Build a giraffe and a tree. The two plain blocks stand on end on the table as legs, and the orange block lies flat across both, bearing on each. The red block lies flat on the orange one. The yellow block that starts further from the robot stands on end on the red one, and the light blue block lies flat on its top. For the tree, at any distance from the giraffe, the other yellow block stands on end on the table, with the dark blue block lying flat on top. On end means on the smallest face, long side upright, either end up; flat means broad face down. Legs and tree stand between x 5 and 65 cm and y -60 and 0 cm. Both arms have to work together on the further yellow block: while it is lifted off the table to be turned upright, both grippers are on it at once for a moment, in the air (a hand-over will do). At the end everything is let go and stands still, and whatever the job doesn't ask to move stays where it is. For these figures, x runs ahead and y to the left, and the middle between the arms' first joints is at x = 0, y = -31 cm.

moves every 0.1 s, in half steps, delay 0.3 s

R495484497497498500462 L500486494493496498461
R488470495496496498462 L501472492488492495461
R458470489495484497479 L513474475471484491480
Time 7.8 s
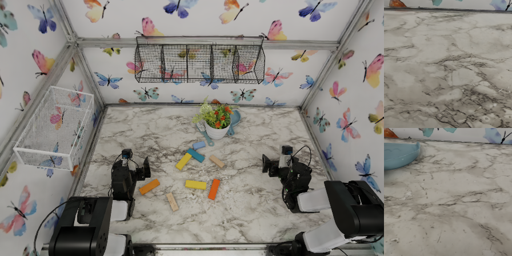C551 R591697370495532595600498506089 L442693362499530595600499502090

R430484487490472495500 L524492463453478486500
R396510482481456490500 L539530441426476480500
R378522477477446489500 L540556425408474477500
R368516475477442489500 L545566415398474478500
R366512472479440489500 L550560408398476481500
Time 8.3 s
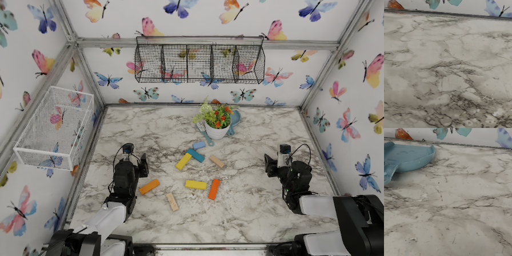C551 R585694368488535593599497514051 L447684361498537593600494504051

R370514471478440490500 L551554404396478482500
R372520469478442490500 L550542400400478484500
R389530478479448492500 L552530398402478483500
R406538484481454490500 L556520397403480481500
R435538493485466492500 L557516399405480483500
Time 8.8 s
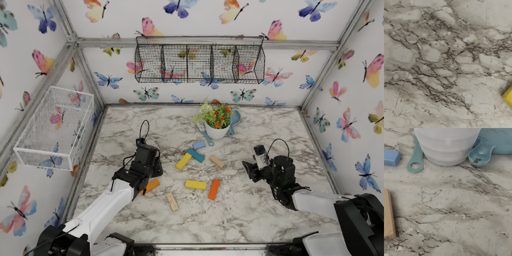C551 R559697363458548577587496549051 L461690353501579561597485518051

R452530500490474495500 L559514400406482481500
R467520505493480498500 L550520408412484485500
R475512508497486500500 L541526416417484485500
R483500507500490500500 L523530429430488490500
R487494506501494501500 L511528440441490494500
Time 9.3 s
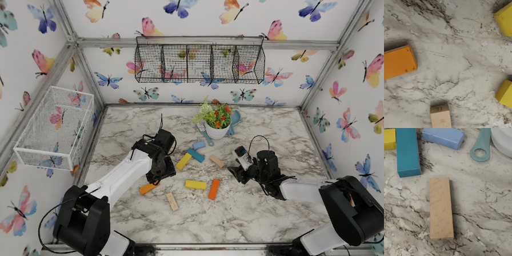C551 R545705360445559559572499569051 L475695342510599509593487535051

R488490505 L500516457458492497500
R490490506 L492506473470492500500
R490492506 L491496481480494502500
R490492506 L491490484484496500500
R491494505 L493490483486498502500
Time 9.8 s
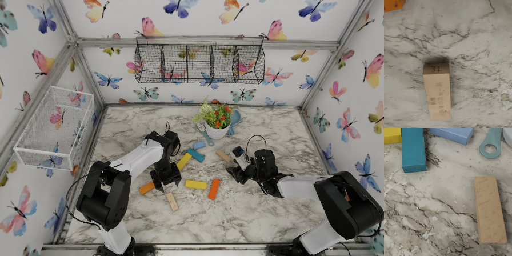C551 R544706361444560557571499570051 L479702334514597481591495542051

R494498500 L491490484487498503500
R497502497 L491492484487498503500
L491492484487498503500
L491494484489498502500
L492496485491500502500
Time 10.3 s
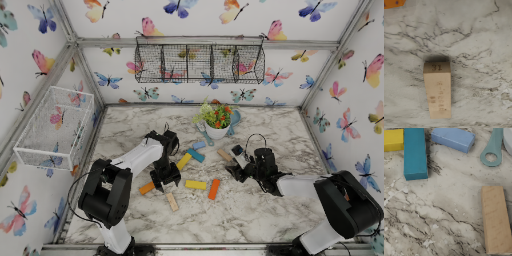C551 R543705362442558557570499572051 L479702334515596479590495543051

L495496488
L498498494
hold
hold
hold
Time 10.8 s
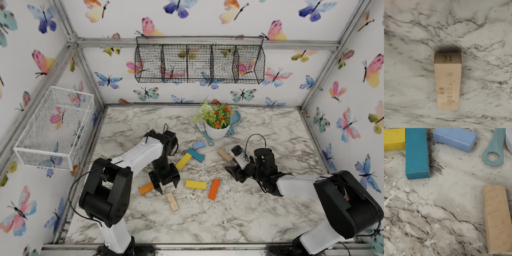C551 R542705361442558557570500572051 L477702332514595474590499544051

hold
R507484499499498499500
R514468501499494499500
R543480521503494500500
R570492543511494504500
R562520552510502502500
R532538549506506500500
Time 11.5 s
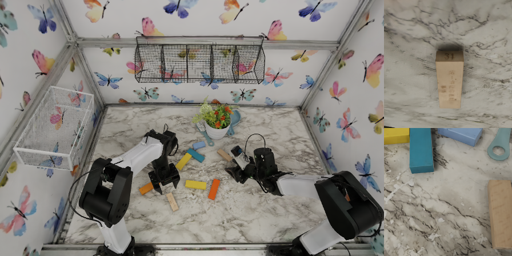C551 R543705361441560554568500573051 L477702332514595473590499544051

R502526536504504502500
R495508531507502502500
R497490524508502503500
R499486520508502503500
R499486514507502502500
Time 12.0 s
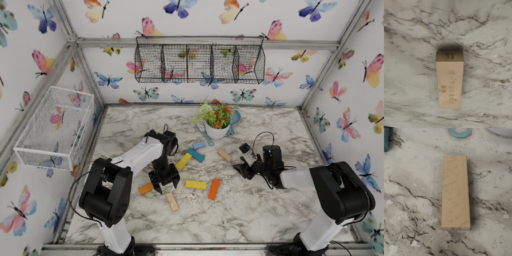C551 R553712368444562555571501571051 L477702332514595473590499544051

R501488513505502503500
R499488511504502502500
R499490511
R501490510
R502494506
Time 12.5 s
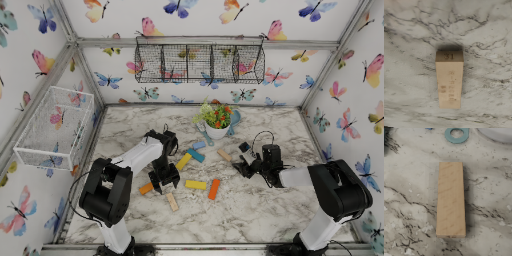C551 R553712369444561556571500571051 L477702332514595474590499544051

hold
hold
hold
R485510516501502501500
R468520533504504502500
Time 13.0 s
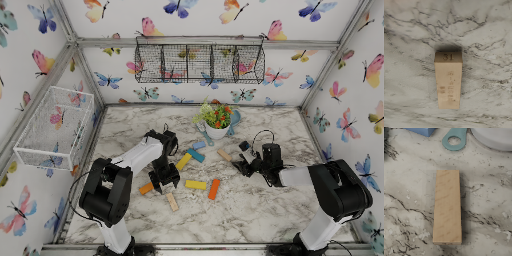C551 R552711370443559557571499571051 L478702332514595474590498544051

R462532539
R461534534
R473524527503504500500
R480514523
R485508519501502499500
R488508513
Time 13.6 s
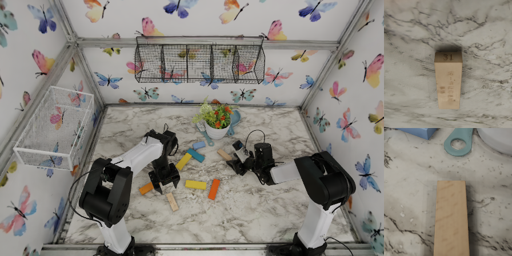C551 R546717375443559557571500571051 L478702332514595474590498544051

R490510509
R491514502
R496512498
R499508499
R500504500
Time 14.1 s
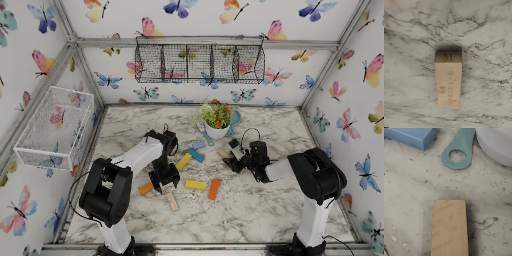C551 R543718379443558558571499570051 L478702332514595474590498544051

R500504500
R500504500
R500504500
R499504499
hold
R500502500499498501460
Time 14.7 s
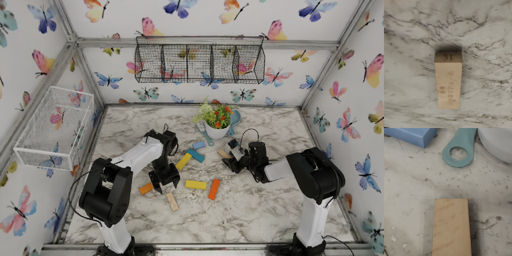C551 R543719379444559558571499570051 L478702332514595474590498544051

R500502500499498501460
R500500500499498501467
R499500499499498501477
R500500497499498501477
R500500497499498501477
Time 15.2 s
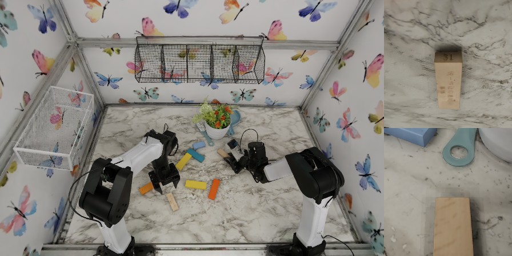C551 R543719379444559558572499570024 L478702332514595474590498544051

hold
hold
hold
hold
hold
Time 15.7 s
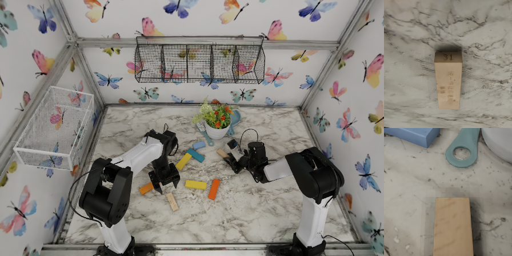C551 R542719378443559558571499571024 L478702332514595474590498544051

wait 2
R501482499500500497490
R500466497
R505450493502492485490
R510436494507484475490
R519436486511472455490
R529452472509462441490
R540476454504458429490
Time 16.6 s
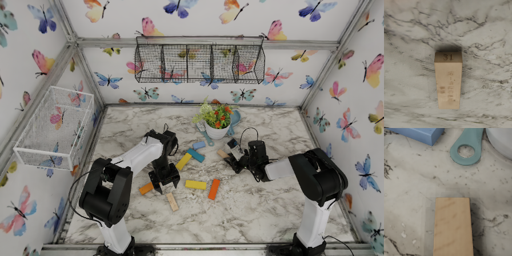C551 R543715377444562555568498573024 L478702332514595474590498544051

R547492445499456423490
R551500437496454420490
R551498437496454420490
R552492435496454420490
R555488435498454419490
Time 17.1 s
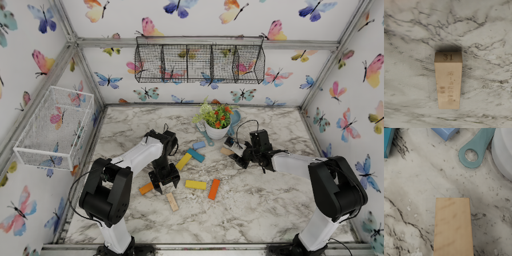C551 R547707373456577546543473586024 L478702332514595474590498544051

R556482437498454419490
R558480438498454419490
R560476441499454421490
R562474443499454421490
R560470444499454421490
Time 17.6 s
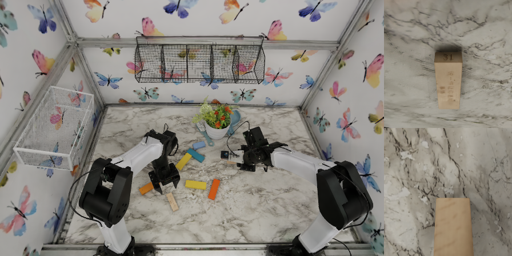C551 R553706363482592536502464593024 L478702332514595474590498544051

R558464448501454422490
R558464451502456424490
R558464451502456424490
R554472452503458428490
R548482452503460431490
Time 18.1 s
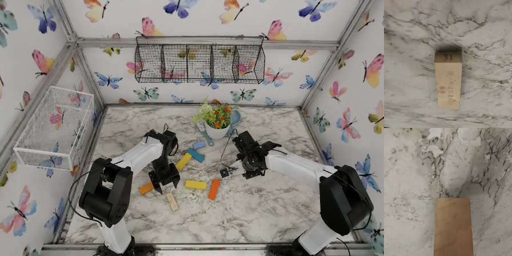C551 R559704354509594534464471589024 L478702332514595474590498544051

R539496457501468441490
R533506462500474449490
R527508473500482460490
R524514476496486469490
R525514480495492473490
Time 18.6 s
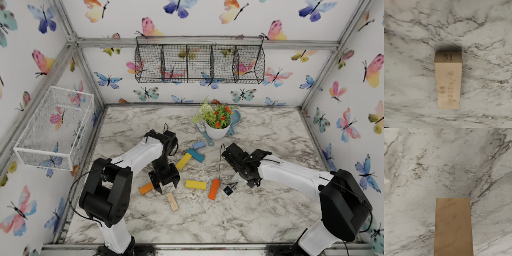C551 R562701347531585542434488574024 L478702332514595474590498544051

R528510483494494478490
R529506485496496480490
R529504485497496481490
R528504486495498483490
R526504485495498483490
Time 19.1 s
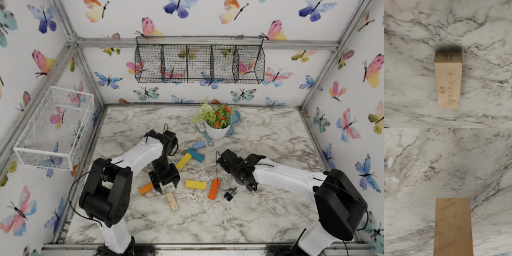C551 R561702346534583544430492571024 L478702332514595474590498544051

R523502487495498486490
R516502491496498490490
R510502494498498494490
R503500497
hold
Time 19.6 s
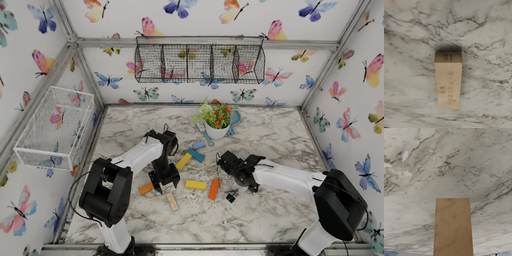C551 R564703344539581543429498570024 L478702332514595474590498544051

hold
hold
L507524499501498499500
L514550501506498498500
L514572495
L516582491
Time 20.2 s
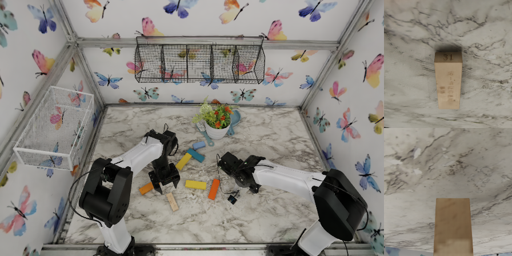C551 R565703344540581542428499570024 L478702332514596474590498544051

L519572494
L517560495
R492514497503502503490 L517544498
R485526492505504506490 L513536497501498499500
R485534492504502504490 L512530492
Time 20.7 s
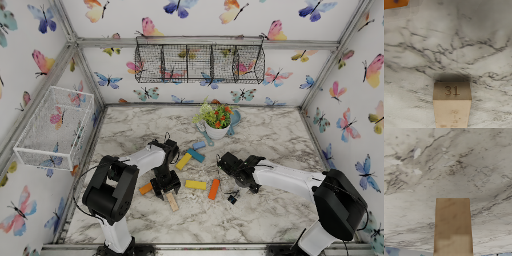C551 R565703344540581542428499570024 L478713330514596475590498544051

R489538499 L509528489
R493530504 L505524485496500501500
R494526505 L504520483494502500500
R497520503503502503490 L504516486494502500500
R499518501501502501490 L504512486
